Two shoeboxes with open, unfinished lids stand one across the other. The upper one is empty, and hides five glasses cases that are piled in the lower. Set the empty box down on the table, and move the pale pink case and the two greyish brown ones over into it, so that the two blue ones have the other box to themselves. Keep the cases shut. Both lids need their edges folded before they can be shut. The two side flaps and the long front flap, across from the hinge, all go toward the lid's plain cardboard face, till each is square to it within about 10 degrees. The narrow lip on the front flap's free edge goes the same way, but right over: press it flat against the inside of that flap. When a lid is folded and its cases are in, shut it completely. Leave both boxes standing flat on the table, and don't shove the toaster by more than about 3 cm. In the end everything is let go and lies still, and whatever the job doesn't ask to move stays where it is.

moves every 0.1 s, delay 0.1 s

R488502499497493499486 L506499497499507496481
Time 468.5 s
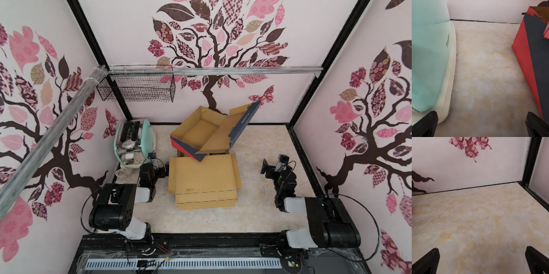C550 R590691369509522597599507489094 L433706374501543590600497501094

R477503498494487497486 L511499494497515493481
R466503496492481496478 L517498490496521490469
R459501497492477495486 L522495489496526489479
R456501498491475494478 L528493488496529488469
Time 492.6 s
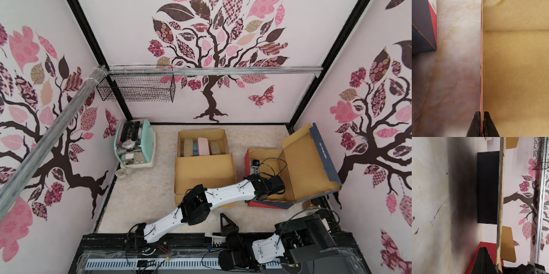C550 R518703305466517593497402517000 L557700348504572569600502492002

L498504501
L498504500
L498504500
L498504500
L499504500
L499504500
L499504500
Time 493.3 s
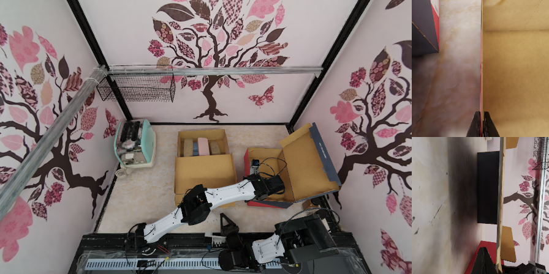C550 R518703305466517593497402517000 L556700348503571570600503492002

L499503500
L498504500
L499503500
L499505502497500501499
L499506504494500501499
L499506503494500501499
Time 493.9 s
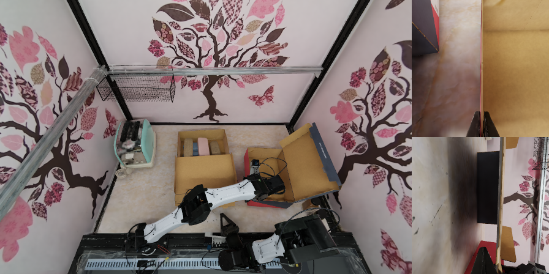C550 R518703305466517593497402517000 L556700348503572570600504492002

L498505503495501501499
L498504501496501500523
L499504500497501500523
L499504499496501500517
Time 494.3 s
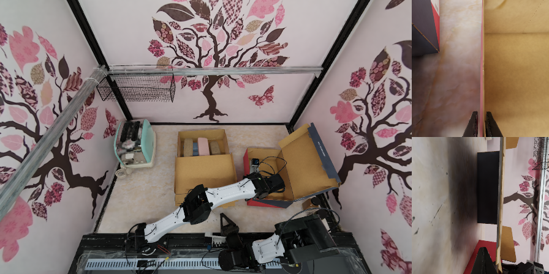C550 R518703305466517593497402517000 L556701350501572569600505493015

L501503495495502500500
L503502491495503500500
L503502492495503500500
L506495487497503498511
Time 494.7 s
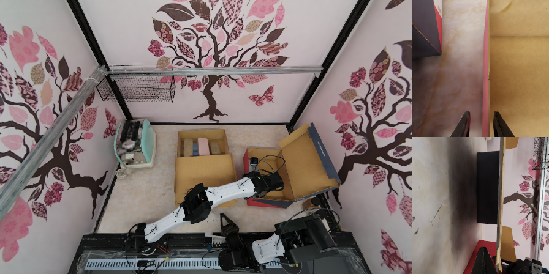C550 R518703305466517593497402517000 L555701351501572569600504494024

L507489482498502496511
L507480481501501494517
L509472478502501493511
L509460478504501490516
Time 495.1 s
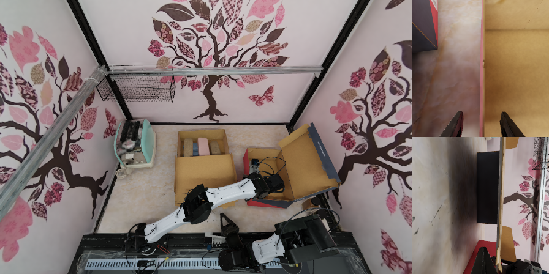C550 R518703305466517593497402517000 L557702348502574568600503493041

L508449480505500488511
L506435483506499485510
L503425486508498483500
L492423490507498486500
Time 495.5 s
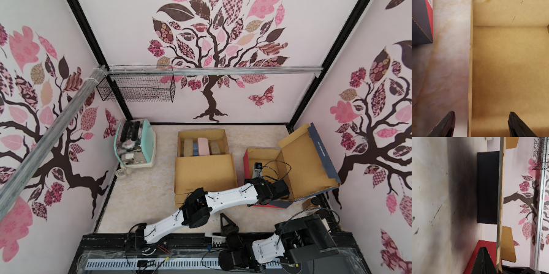C550 R518703305466517593497402517000 L559696342508573568600498491057

L482425493506498491500
L467438498502498499489
L457452502500498506489
L456463503498499509493
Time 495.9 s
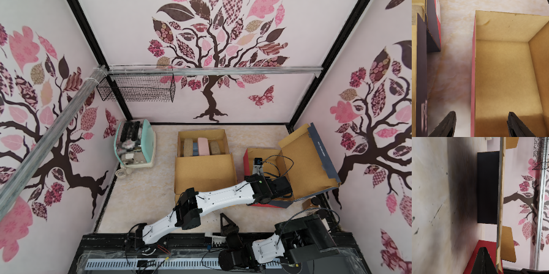C550 R518703305466517593497402517000 L556681339512571569599493491051

L455471503498498506500
L455477502497499503500
L452481500496499500500
L455480500497499496500
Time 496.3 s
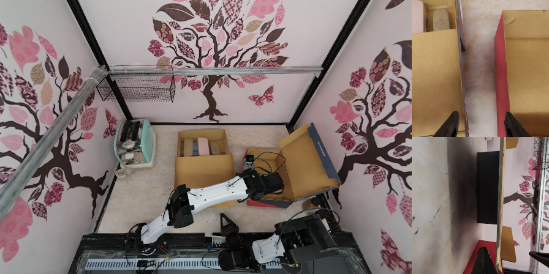C550 R518703305466517593497402517000 L542679339501575566600504494048

L469480501498499494500
L471482501498499493500
L469485501498499493500
L462489500497499495500
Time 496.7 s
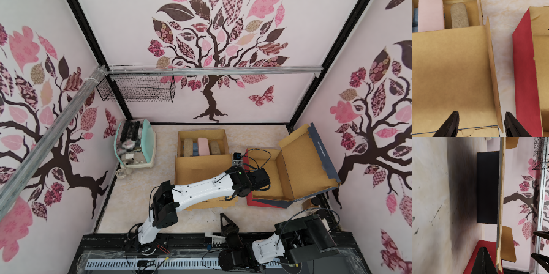C550 R518703305466517593497402517000 L530678339499578563600504496048

L459485501497499494500
L460484502497499493500
L459487501497499494500
L471487500498500495500
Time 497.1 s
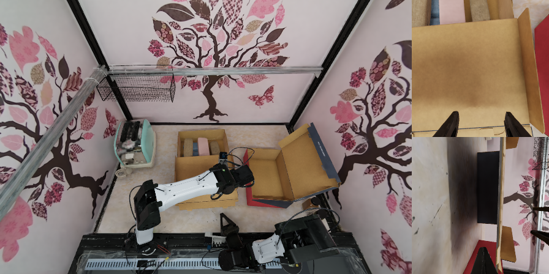C550 R518703305466517593497402517000 L515679339497581558600504500048

L471489500498500495500
L468491500498500495500
L459493500496500496500
L469489500498500496500
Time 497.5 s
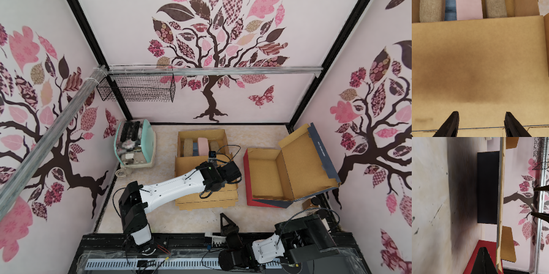C550 R518703305466517593497402517000 L502679340496584554600503503048

L470489499498500496500
L467493498498501497500
L458497498496500498500
L467493500498500497500
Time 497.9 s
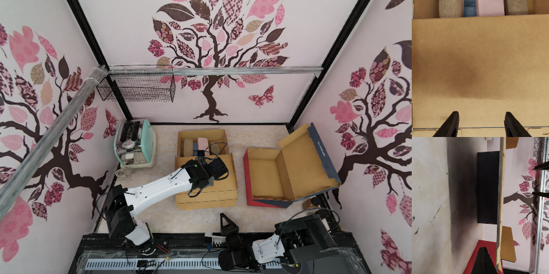C550 R518703305466517593497402517000 L492679340495586550600503504048

L469492500498501496500
L467494498497502497500
L462497497497502497500
L469494498498501497500
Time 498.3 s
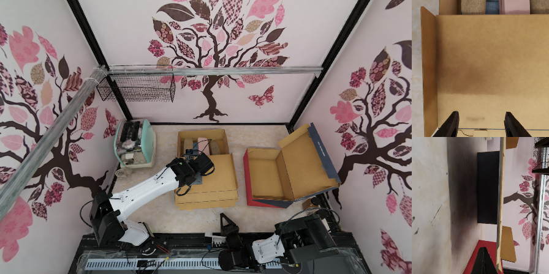C550 R518703305466517593497402517000 L480680340494589546600502508048

L475494497499502498500
L480495498499503498500
L480497497499502499500
L481496497499502498500
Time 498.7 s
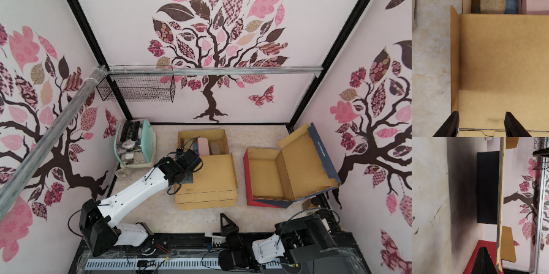C550 R518703305466517593497402517000 L471680341494590543600502509048

L485495497500502498500
L488495497500502498500
L490495497
L491495497501502498500
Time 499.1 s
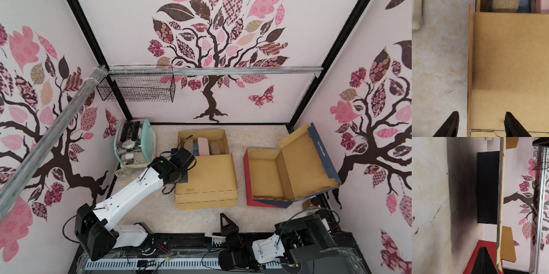C550 R518703305466517593497402517000 L466680341494591541600502510048

L490495497
L490494498501502498500
L493494498
L496494498502502498500
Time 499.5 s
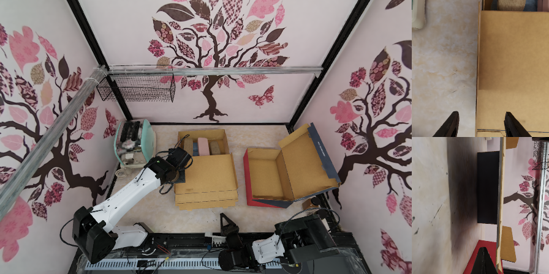C550 R518703305466517593497402517000 L463681341494592539600502510048

L498494497502502498500
L499493497502501498500
L499493498502501498500
L499493498502501498500
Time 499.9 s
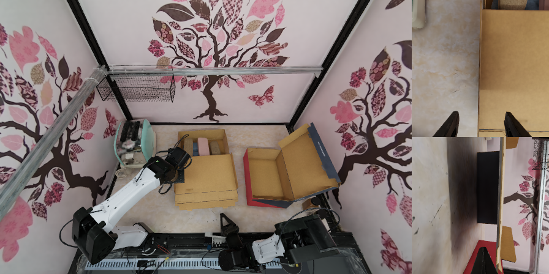C550 R518703305466517593497402517000 L463681340494592539600502509048

L499494499502501498500
L499496499
hold
hold
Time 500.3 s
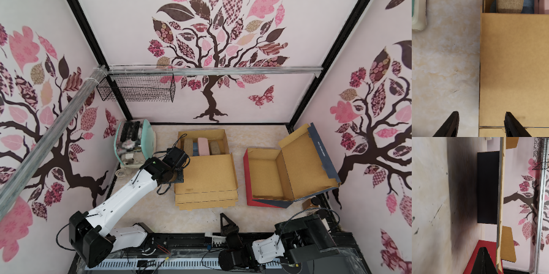C550 R518703305466517593497402517000 L462679340496591541600500508048

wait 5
L499510505
L497519509499500500500
L497526513499500500490
L500526516500501499490
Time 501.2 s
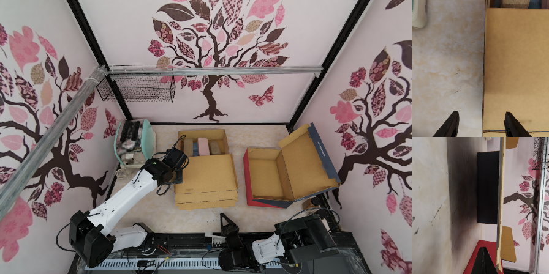C550 R518703305466517593497402517000 L461683340495592539600501509046

L504524518501502499480
L505523518502502498485
L506514515503502498492
L506507511503501498500
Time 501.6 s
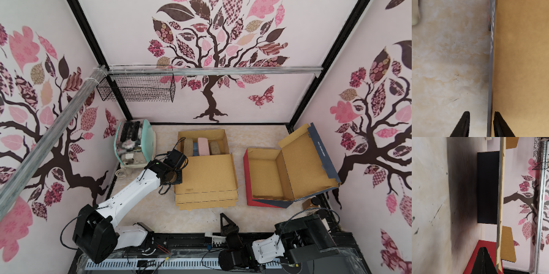C550 R518703305466517593497402517000 L459691343495593537600502509024

L506500508503501498476
L505499506502501499476
L503500504501500500491
L501501503
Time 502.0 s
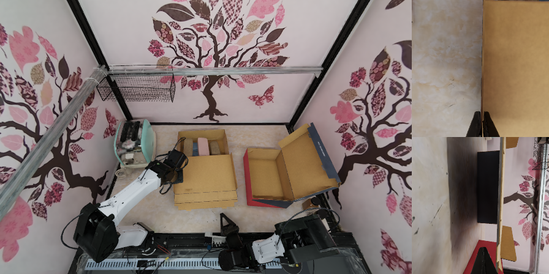C550 R518703305466517593497402517000 L461692345497592539600500507002

L501500503
L500500504
L500499502499499500499
L500498499498499500499
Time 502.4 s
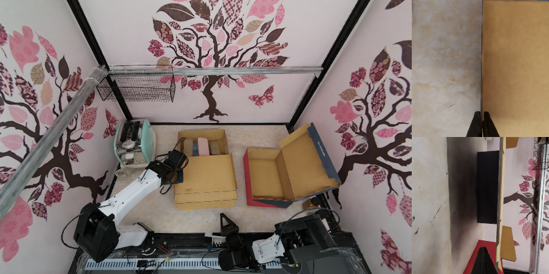C550 R518703305466517593497402517000 L461692345497592539600500507002

L501495499495499500499
L500492499493499500499
R499500514 L500493498494499499499
R498499529 L499495498496500500499
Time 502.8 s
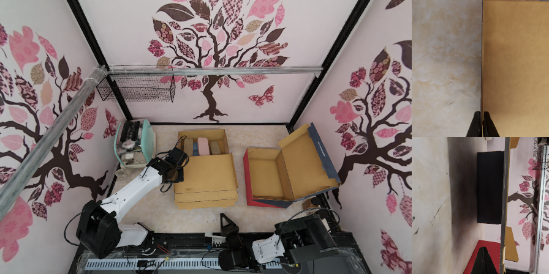C550 R518703305466517593497402517000 L461691345497594535600501507002

R497499530 L499497498
R490496530501497500500 L499497498
R485493531501495502500 L499498498
R487494523501495501500 L499498498
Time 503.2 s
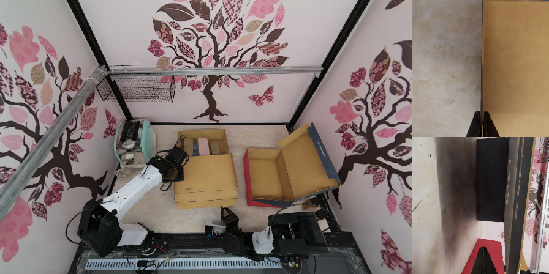C550 R520704316471518594496402518000 L461691345497594534600501507002

R489486514501495501500 L499498498
R488477502501493501500 L499498498
R490470501499495501500
R492468502497497500500
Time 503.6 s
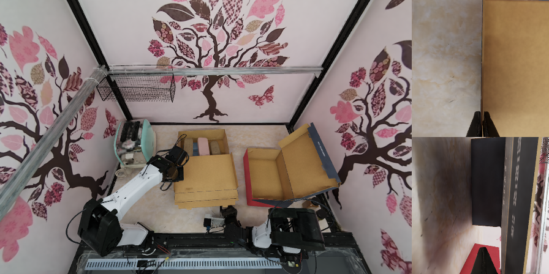C550 R518700321469518593498402518000 L461691345497594533600501507002

R493473508494498497500
R494478512491498496500
R495485517490498496514
R494489519489498496505
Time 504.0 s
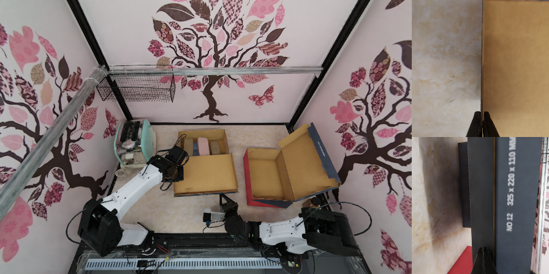C550 R518689325468523592498403523003 L461690345497594533600500507002

R494495505491498497514
R494498491494497498509
R496501486496497499509
R496501486498498500521
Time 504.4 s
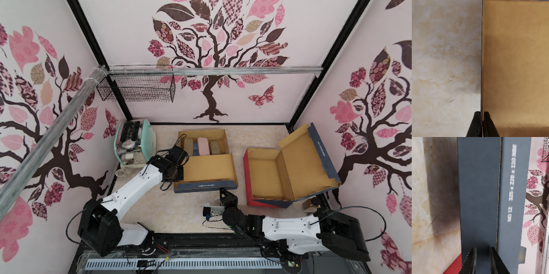C550 R518688327468529590495405529016 L461690345497594533600500507002

R497502488499500501521
R498502487499501502532
R499502488500501502521
R500502490500501501511
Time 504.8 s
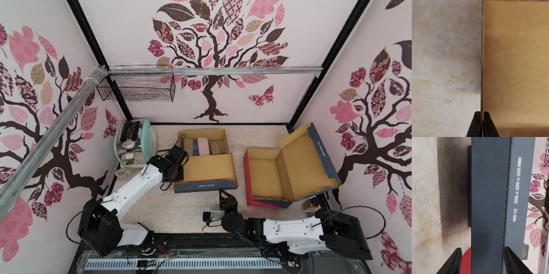C550 R517689323467531589494405531052 L461690345497594533600500507002

R500503491500501501521
R501504491500501501521
R501505491500501501511
R502505493
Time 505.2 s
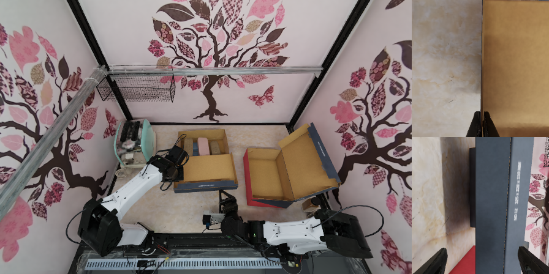C550 R517690320466531589495405531078 L461690345497594533600500507002

R502503496
R501502497
R501502498
R500502498
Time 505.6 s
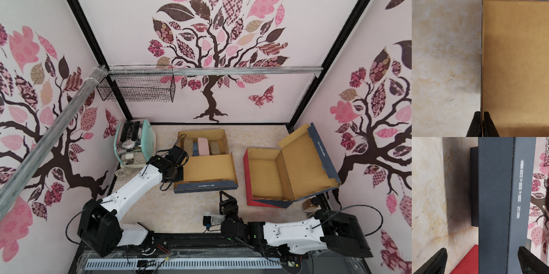C550 R517690319467531589496405532078 L461690345497594533600500507002

R500501498
R500502498
R500502499
R500502499
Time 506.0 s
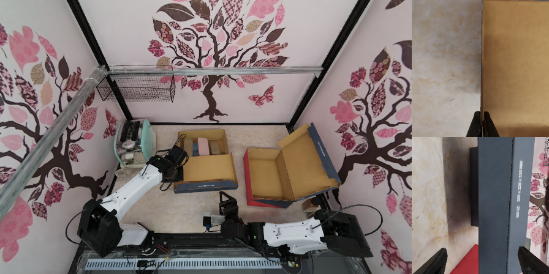C550 R517690319467531589496405531078 L461690345497594533600500507002

hold
hold
hold
hold
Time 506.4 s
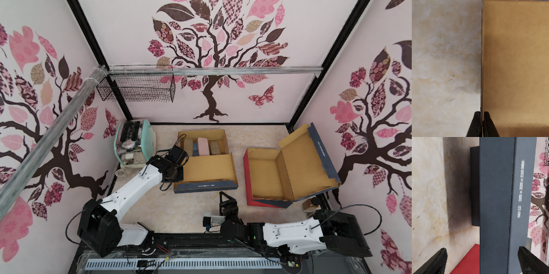C550 R517690319467531589496405531078 L461690345497594533600500507002

R492497507499500499500
R484494513498500499500
R483493521
R484491526
R489494524499498502500
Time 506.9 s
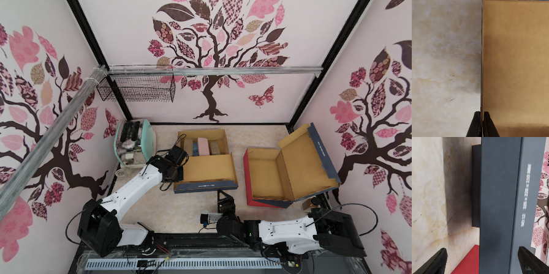C550 R515691322470533590494406533078 L461690345497594533600500507002

R488495520500497503500
R486492513500496504500
R487492513500496504500
R489494514500497502500
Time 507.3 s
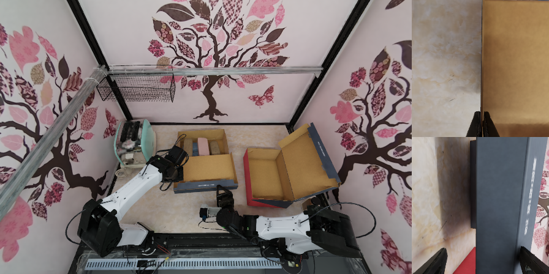C550 R515692327470533589494406533078 L461690345497594533600500508002

R490494514500497502500
R490493511500497502500
R490491510501497503500
R490489510501497503500
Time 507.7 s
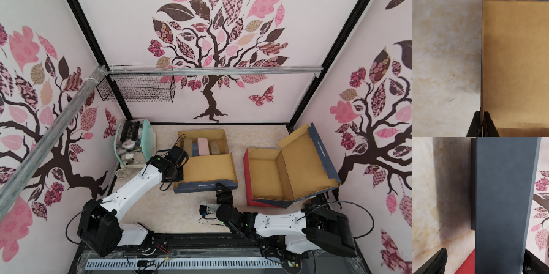C550 R514693330470534589493406534078 L461690345497594533600500508002

R490488512501497503500
R490488513501497503500
R489488510501497504500
R489489507501497504500
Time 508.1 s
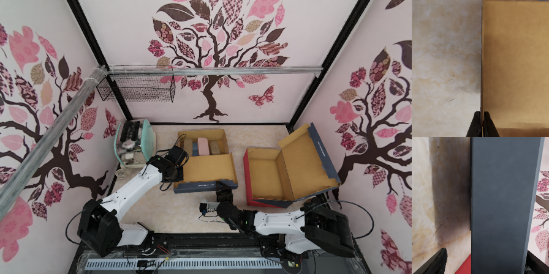C550 R514693332470535589493406534078 L461690345497594533600500508002

R489488505501497504500
R490488505502498504500
R491488505502498504500
R493490504501499503500
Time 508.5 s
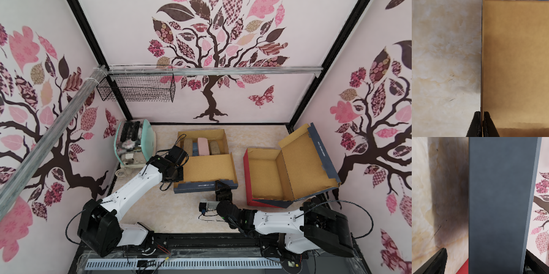C550 R513692333468534589494406534078 L461690345497594533600500508002

R496494502
R498497501
hold
hold
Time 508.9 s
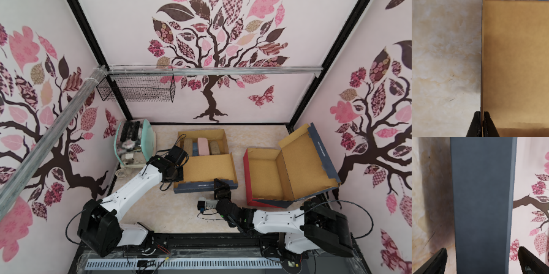C550 R511690334467533588495406533078 L461690345497594533600500508002

hold
L500500501500500500522
L500500501500500500522
L501501500500500499517
L504502499
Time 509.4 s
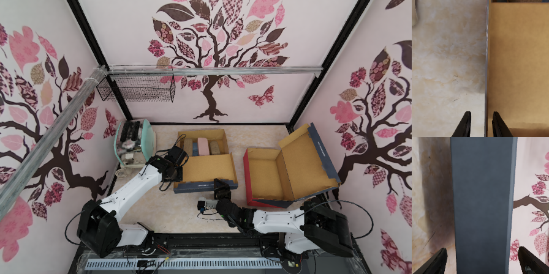C550 R511690334467533588495406533078 L460690345495594534600502508022

L505503499498500497500
L505503499498500497500
L505503499498500497500
R500500502494500500500 L504489495499500498512
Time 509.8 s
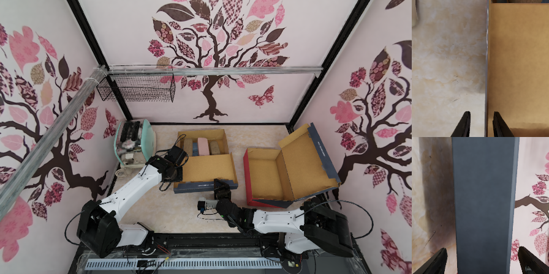C550 R512690334467533588495406534078 L460690345495594534600502508023

R500500503487500500500 L503474490499500498512
R499499503486500500500 L502471489500500499507
R500500500483499501500 L501465485500499499513
R501506498480499499500 L499465480499499501512
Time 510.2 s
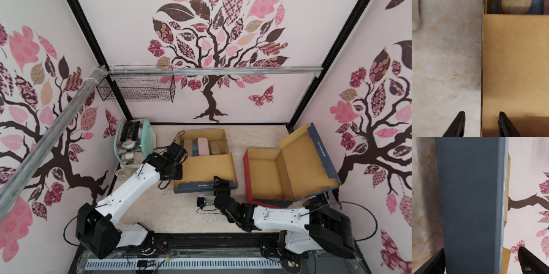C550 R511688336468542585496410543078 L461681344498593536600499507040

R502509497482499498500 L498471482498499502507
R501508497480499498500 L490483493501505501500
R502509496477498498500 L481495504504510501500
R502508497474498498493 L478500513507517501500
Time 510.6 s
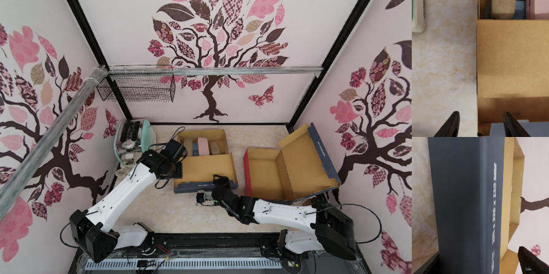C550 R511689337469555578494417556078 L462673342500593537600498505046

R501510496474498498493 L481503518509521500500
R501513492480499498482 L487503521511525499506
R502516488487499498485 L491502523512527499506
R502515486493500498478 L492500525513529498506
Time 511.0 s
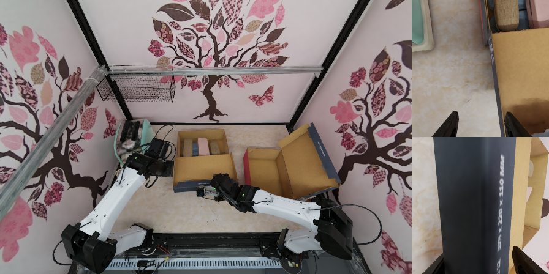C550 R512690337470571564493432573058 L451673347507589545599498489052

R501513487496500499485 L494499525514529498500
R501511490497500499492 L499499519511523498500
R501511490498500499485 L502499516510522498500
R501511489498500499486 L503498515510520498500
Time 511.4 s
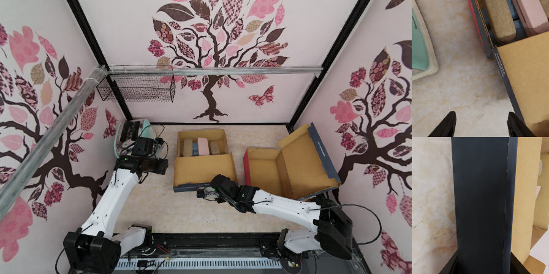C550 R512691336470573562493434574040 L447673353516585551596498472054

R502511489499500499492 L501500514509519498500
R502508491 L500502512507515498500
R502509489499500499487 L504504508504512498500
R502509486499499499487 L506505505502509498500
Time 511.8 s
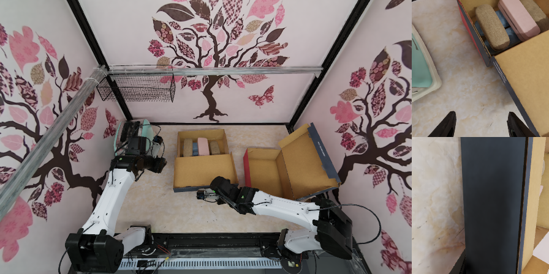C550 R512692335470573562493434575027 L445671356524580555592500460054

R502508487499499499492 L507506503501506498500
R503507487499500500487 L505506502500504498500
R503509484498500500488 L504506502500503498500
R503511483497499500490 L504507502
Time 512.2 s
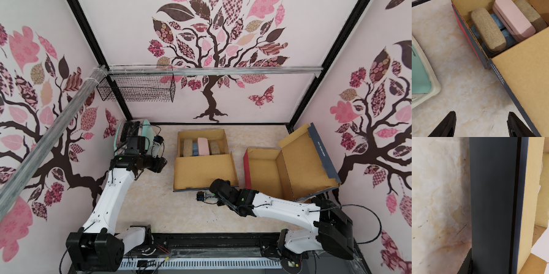C550 R512691334471570565494431572017 L446671357527579555590501455054

R503517484494499499492 L503506501
R503520484492499498493 L502504501
R503520484492499498493
R503521485492499498494
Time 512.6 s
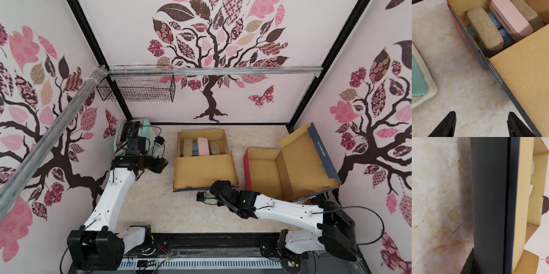C550 R512689333471568567494429570014 L447672357529579554589499454054

R503521485492498498490
R503521485491498499490
R502519486491498499490
R502517486491498499490
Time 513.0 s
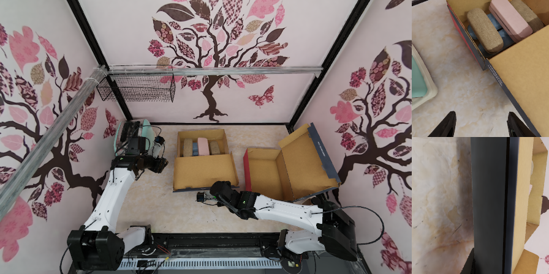C550 R512690333471567568495428569014 L447672357529579554588499453054

R502517486491498499490
R503516487492498498490
R503516487492498498490
R503516487491498498490
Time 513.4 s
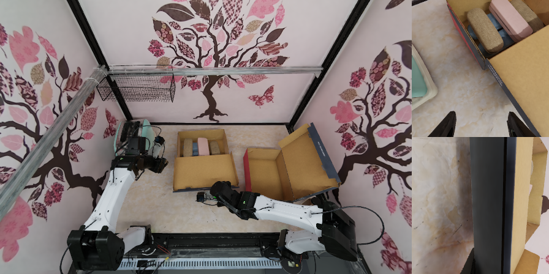C550 R512690333470567568496428569014 L447672357529579554589499453054

R503516487492498498490
R503516487491498498490
R503516487492498498490
R503516487492498498490
R503516487492498498490
R503516487491498498490
R503516487491498498490
R502509492493498498490
R502502496494498498490
R502501495491498498514
R502500493488498497500
R502500492483498497496
